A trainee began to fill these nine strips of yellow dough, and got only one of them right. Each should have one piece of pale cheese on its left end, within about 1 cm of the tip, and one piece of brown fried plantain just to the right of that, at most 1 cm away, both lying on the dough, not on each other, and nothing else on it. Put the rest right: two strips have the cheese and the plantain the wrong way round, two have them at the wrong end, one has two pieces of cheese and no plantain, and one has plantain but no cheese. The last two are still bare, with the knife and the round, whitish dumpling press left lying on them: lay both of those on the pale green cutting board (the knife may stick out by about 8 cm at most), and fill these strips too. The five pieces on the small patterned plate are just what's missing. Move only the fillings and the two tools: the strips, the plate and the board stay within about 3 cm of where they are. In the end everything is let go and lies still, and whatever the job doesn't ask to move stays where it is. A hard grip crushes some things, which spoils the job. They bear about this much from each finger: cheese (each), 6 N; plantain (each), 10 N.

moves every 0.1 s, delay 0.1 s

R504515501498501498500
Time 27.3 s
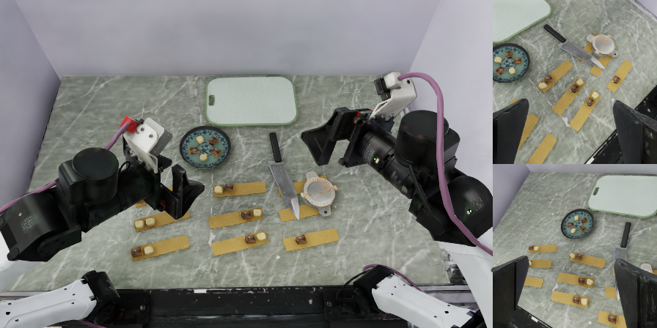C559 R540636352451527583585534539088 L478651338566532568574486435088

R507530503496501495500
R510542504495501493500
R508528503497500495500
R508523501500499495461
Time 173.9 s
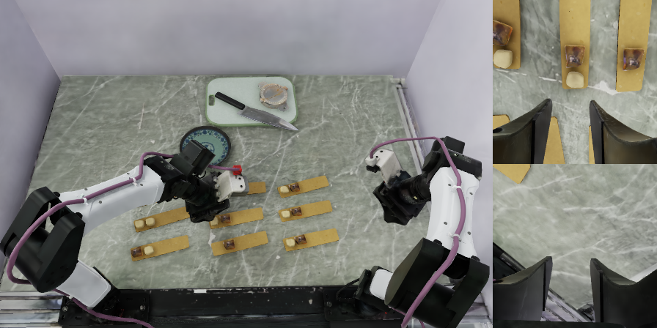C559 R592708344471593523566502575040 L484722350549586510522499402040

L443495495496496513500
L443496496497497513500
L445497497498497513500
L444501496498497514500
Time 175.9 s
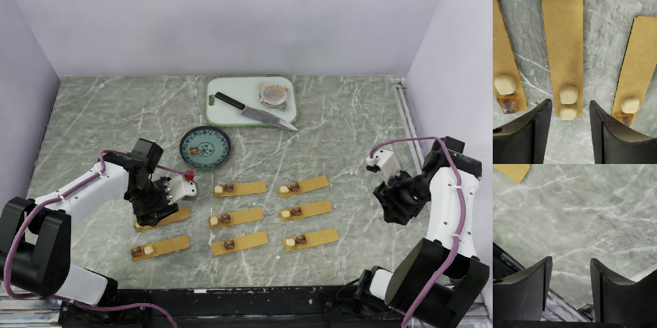C559 R592708344471593523566502575040 L449730349526596506529498404040

L490504499500498504500
L491503498499498504500
L490503498499498504500
L491503497499498503500
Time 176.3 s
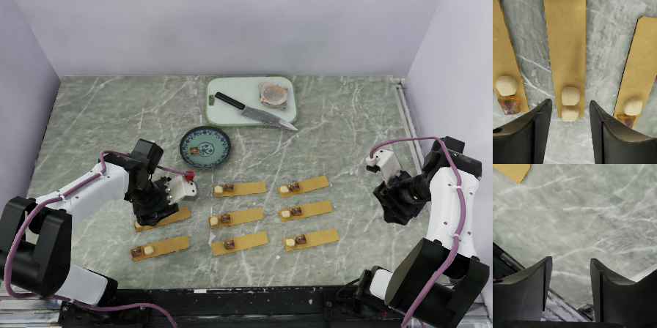C559 R592708344471593523566502575040 L449730349525597507529499404040

L493502497499498502500
L496501498
hold
hold
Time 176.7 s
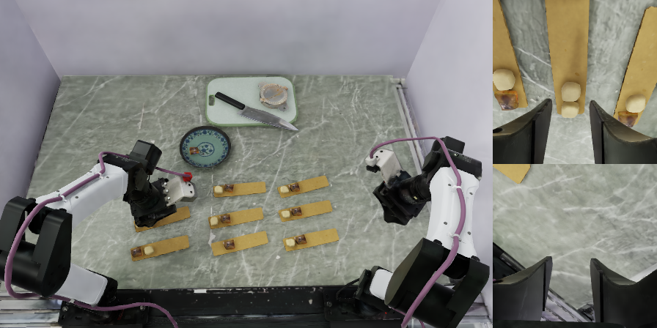C559 R592708344471593523566502575040 L447731349522597507531500405040

hold
L500503499
L500506499
L500509499
L501511501
L502511503
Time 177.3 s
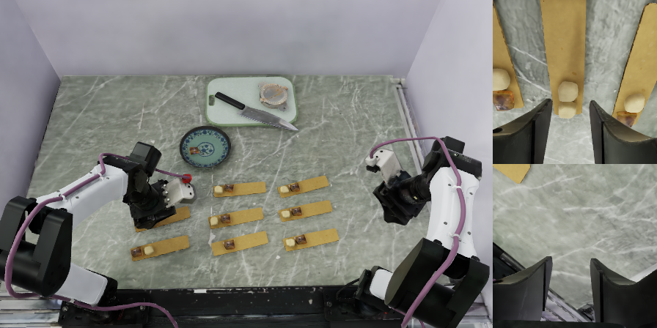C559 R592708344471593523566502575040 L446732348522597506531499405040

L502511504
L502508505
L502505505
L502502505
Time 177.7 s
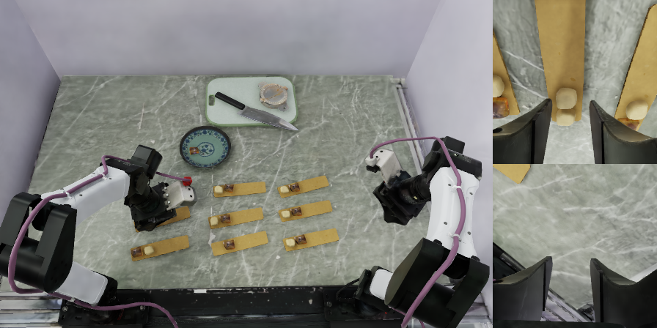C559 R592708344471593523566502575040 L446735348522597505531498405040

L502502504
L502502503
L501502502
hold
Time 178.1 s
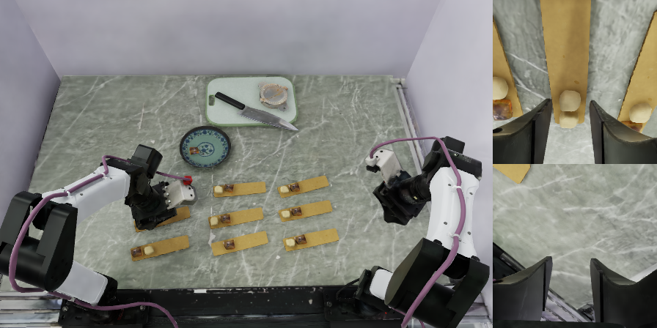C559 R592708344471593523566502575040 L446736349522597507531499405040

hold
hold
hold
hold
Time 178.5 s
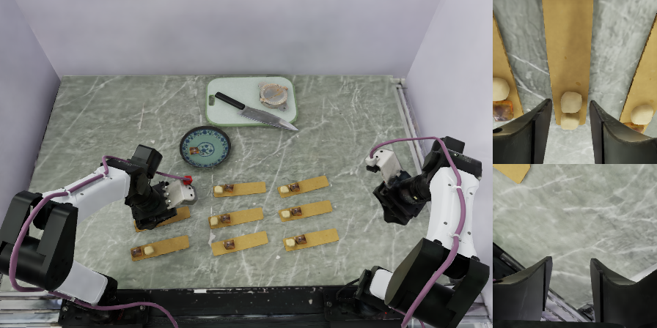C559 R592708344471593523566502575040 L446736349522597507531500405040

L501500499499501500495
L501500499499501500495
L501500499499501500495
L501499499500501500495
L501498500500500500495
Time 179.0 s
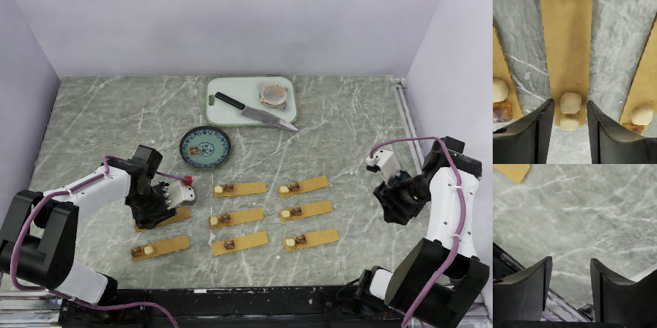C559 R592708344471593523566502575040 L446736349522597506531499405034

L501498500500500500495
L501498500500500500495
L501498500500500500495
L501498500500500500495
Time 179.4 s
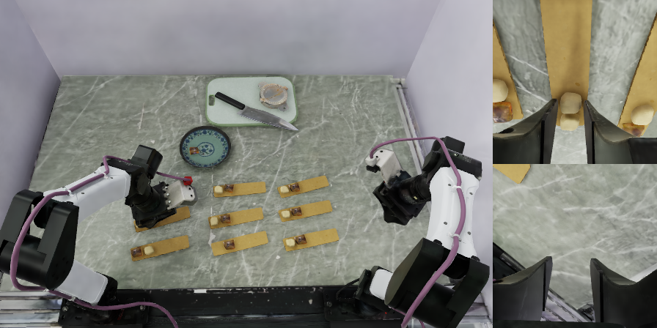C559 R592708344471593523566502575040 L446736349522597506531499405026

L501498500500500500495
L501498501500500500495
L501498502501500500495
L500498502
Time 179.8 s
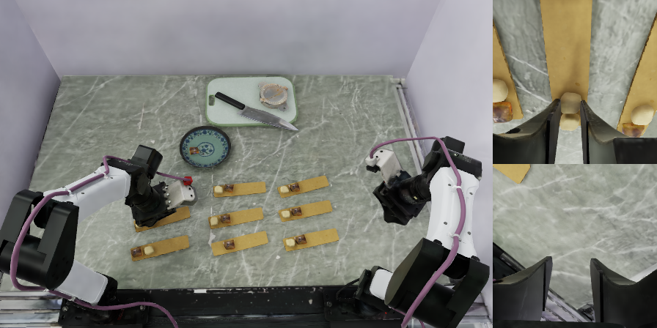C559 R592708344471593523566502575040 L446736349522597506531499405021

L500498502
L500498502
L500498502
L500492502
L500486502
L501474502
L501466501
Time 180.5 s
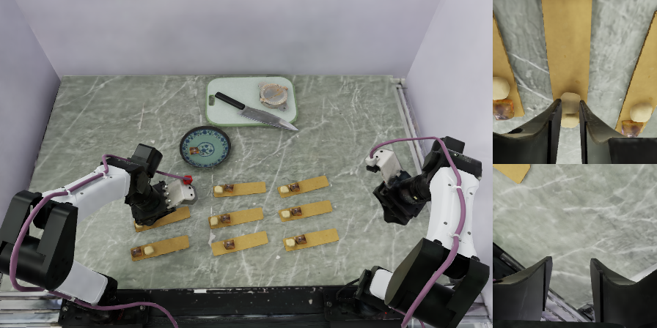C559 R592708344471593523566502575040 L447733350522597507531500405019

L513467494
L524472485
L530481480497501501500
L532489478497499502500
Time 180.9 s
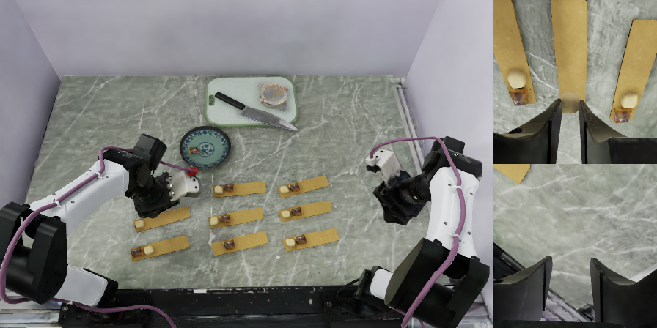C559 R592708344471593523566502575040 L454724348524597508527501404019

L533494481498497502500
L536496483499496502500
L539497484500496501500
L540499486500495501500
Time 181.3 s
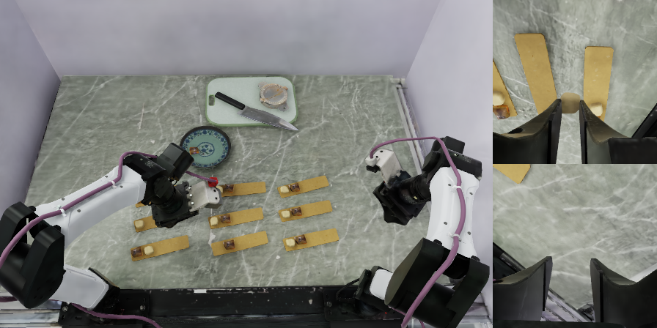C559 R592708344471593523566502575040 L465721341524597505524499403019

L540503487500495501500
L541505489501495501500
L543506491502495500500
L543505493503495500500
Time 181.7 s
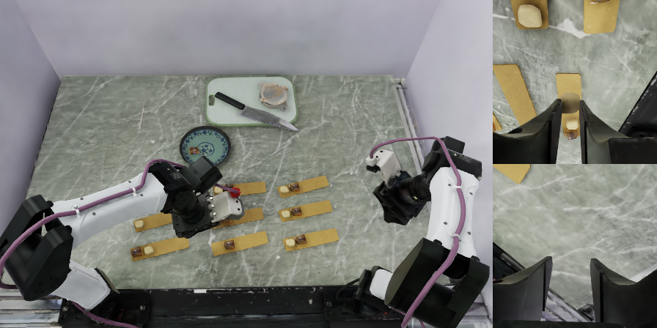C559 R592708344471593523566502575040 L477722334522598502523497403019

L533504498503495499500
L527507501503495499500
L522509502503495499500
L522511502503496499500
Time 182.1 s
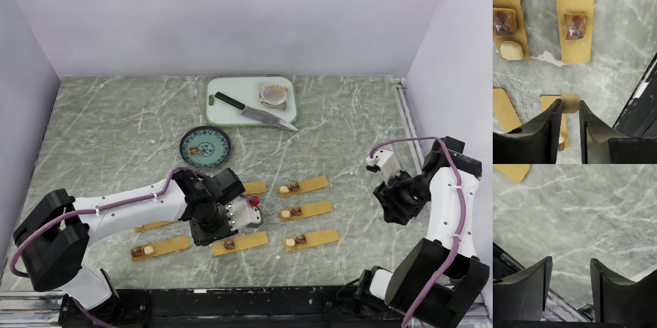C559 R592708344471593523566502575040 L485723331521598503524498403019

L523511501503498499500
L519508503503498498500
L514508506504498498500
L510509507504498498500
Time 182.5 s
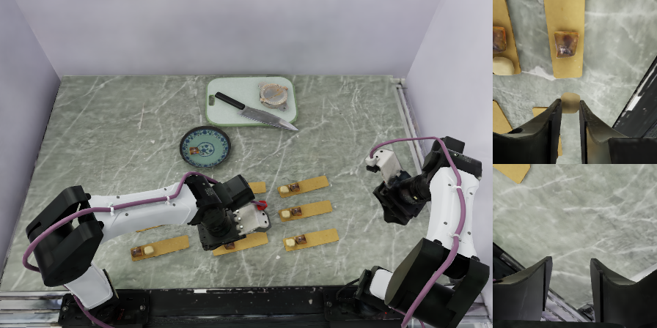C559 R592708344471593523566502575040 L489726330520598503525497403019

L508511507504498498500
L505514505503498499500
L503516504
L500518502
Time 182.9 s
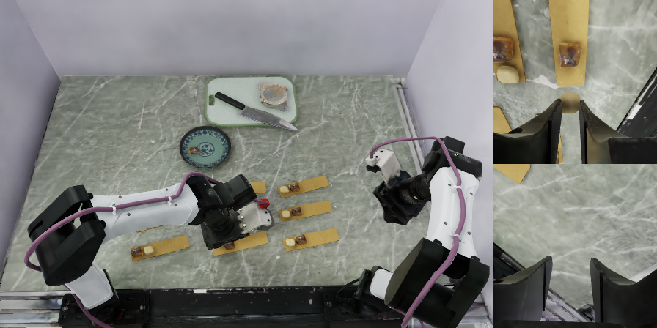C559 R592708344471593523566502575040 L491727331523597505525499403019

L499516501
L498514501
L498512501
L498511501
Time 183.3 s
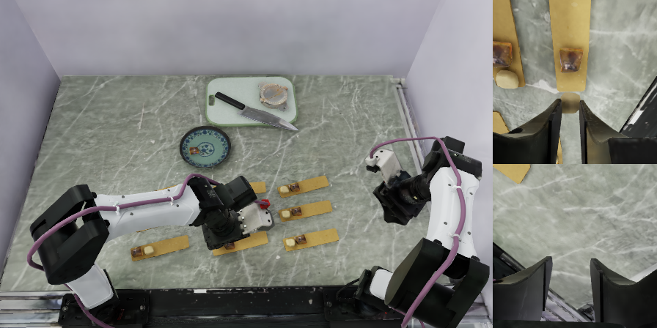C559 R592708344471593523566502575040 L491728331524597505526499403019

L497511500
L497511500
L497510500
L499506500
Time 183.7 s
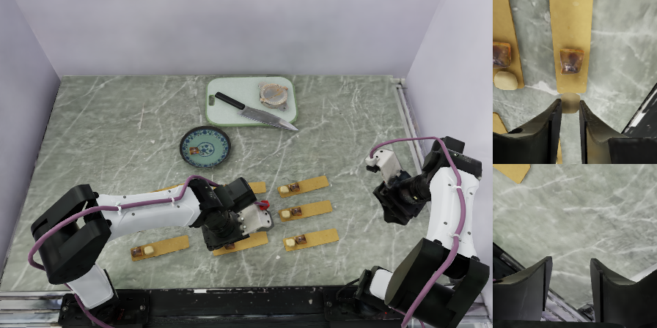C559 R592708344471593523566502575040 L491730331523597506526500404019

L501502501
hold
hold
hold
